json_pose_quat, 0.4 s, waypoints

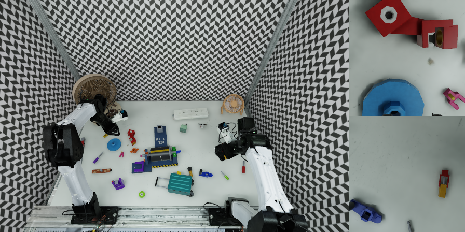R 250 -288 184, 38 19 -91, 42 -91 -1, 92. L 395 280 107, 5 -27 -96, -77 -62 13, 28. Camera -114 -60 871, 64 1 -77, 1 -100 -1
{"right": {"position": [0.250, -0.288, 0.184], "rotation": [0.051, -0.953, -0.211, -0.211], "gripper": 0.092}, "left": {"position": [0.395, 0.280, 0.107], "rotation": [0.112, 0.896, -0.422, 0.080], "gripper": 0.028}}

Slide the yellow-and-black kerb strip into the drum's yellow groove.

{"left": {"position": [0.449, 0.350, 0.081], "rotation": [0.056, 0.927, -0.353, 0.117], "gripper": 0.027}}
